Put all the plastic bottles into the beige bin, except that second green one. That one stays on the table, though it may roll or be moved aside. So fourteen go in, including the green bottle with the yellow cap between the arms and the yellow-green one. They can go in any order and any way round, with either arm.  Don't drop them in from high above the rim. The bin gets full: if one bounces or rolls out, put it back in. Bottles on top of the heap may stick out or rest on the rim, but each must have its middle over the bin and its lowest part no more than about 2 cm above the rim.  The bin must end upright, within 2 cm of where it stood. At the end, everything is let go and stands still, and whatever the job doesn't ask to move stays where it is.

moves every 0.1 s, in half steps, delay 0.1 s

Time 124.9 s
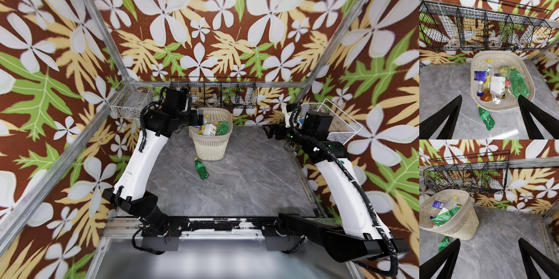C551 R578609362469541586595513529095 L484600367524559577597482484095

L497490497
L497490497
L497490497
L499490498
L498494501
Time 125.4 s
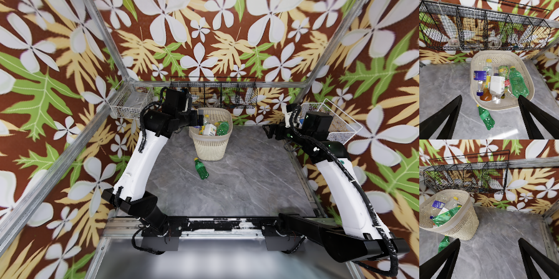C551 R578609362469541586595513529095 L484600367524559577597482484095

L498496501
hold
hold
hold
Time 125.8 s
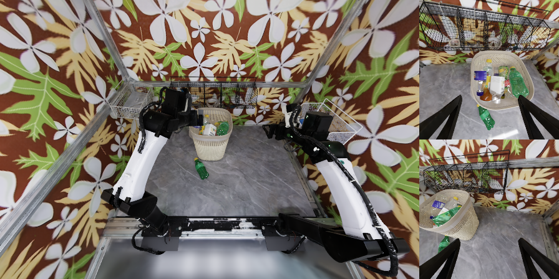C551 R578609362469541586595513529095 L484600367524558578597482484095

hold
hold
hold
hold
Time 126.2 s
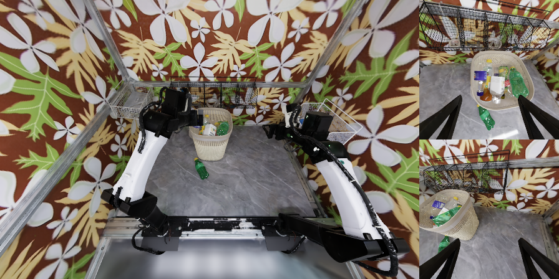C551 R578609362469541586595513529095 L484599367524558578597482484095

hold
hold
hold
hold
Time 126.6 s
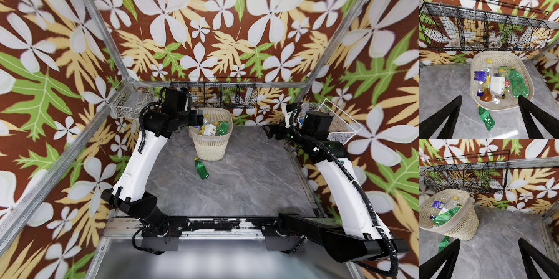C551 R578609362469541586595513529095 L484599367524558578597482484095

done
